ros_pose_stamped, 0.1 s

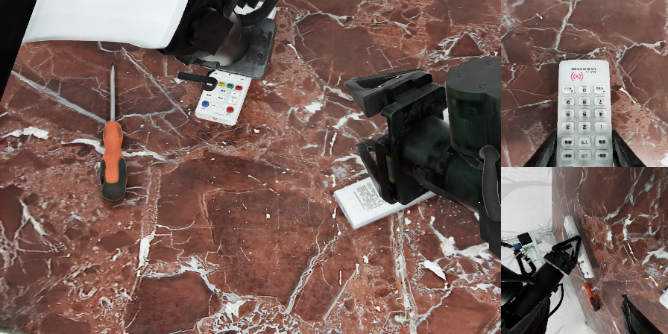R 299 -40 113, 59 64 -50, -41 -30 -86, 70. L 424 113 37, 55 -7 -83, -9 -100 2, 49. Camera -107 -4 700, 49 10 -87, 19 -98 0
right_pose: {position: {x: 0.2990, y: -0.0396, z: 0.1126}, orientation: {x: -0.791, y: 0.352, z: -0.160, w: 0.474}}
right_gripper: {position: 0.0702}
left_pose: {position: {x: 0.4237, y: 0.1133, z: 0.0368}, orientation: {x: 0.956, y: -0.042, z: 0.289, w: 0.023}}
left_gripper: {position: 0.0494}

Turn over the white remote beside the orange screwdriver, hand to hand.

right_pose: {position: {x: 0.2804, y: -0.0219, z: 0.1250}, orientation: {x: -0.738, y: 0.319, z: -0.162, w: 0.572}}
right_gripper: {position: 0.0817}
left_pose: {position: {x: 0.4200, y: 0.1081, z: 0.0710}, orientation: {x: 0.943, y: 0.023, z: 0.309, w: 0.116}}
left_gripper: {position: 0.0065}
